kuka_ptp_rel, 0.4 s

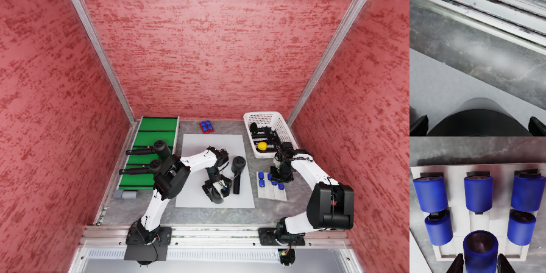R joints -4 86 58 -62 -1 4, 246 -320 79, 1 1 -100, -13 -99 -1, 28. L joints -46 124 93 -71 36 113, 174 -26 56, -55 -27 -79, -42 91 -2, 90. Camera -119 57 893, 63 0 -78, 0 -100 1

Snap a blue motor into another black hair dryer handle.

R: PTP_REL {A1 0.10, A2 0.00, A3 -0.04, A4 0.02, A5 0.13, A6 0.09}
R: GRIP(0.0)
L: PTP_REL {A1 0.12, A2 0.12, A3 0.09, A4 -0.05, A5 -0.02, A6 0.33}
L: GRIP(90.6)
